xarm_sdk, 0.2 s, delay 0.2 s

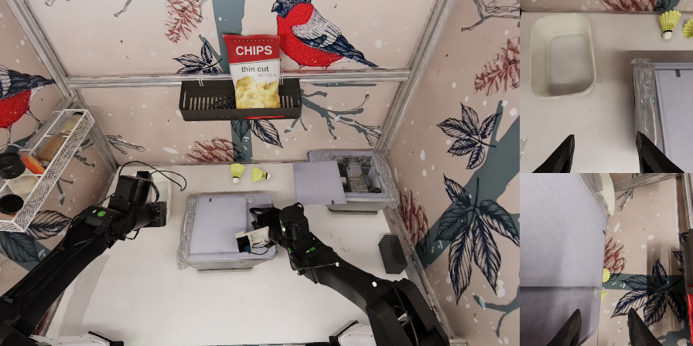R 338 -76 190, 71 62 -34, 38 8 92, 41. L 347 217 220, 64 0 -77, 0 -100 0, 55. Camera -125 -85 900, 67 -1 -74, -3 -100 -1
right.set_servo_cartesian([337.8, -76.4, 190.1, 110.3, -10.3, 127.5])
right.set_gripper_position(394)
left.set_servo_cartesian([347.2, 216.6, 219.5, -179.8, -40.0, 0.0])
left.set_gripper_position(523)

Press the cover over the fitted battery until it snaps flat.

right.set_servo_cartesian([337.6, -58.9, 199.4, 123.2, -24.8, 111.8])
right.set_gripper_position(400)
left.set_servo_cartesian([347.1, 216.4, 219.5, -179.9, -40.1, 0.0])
left.set_gripper_position(518)
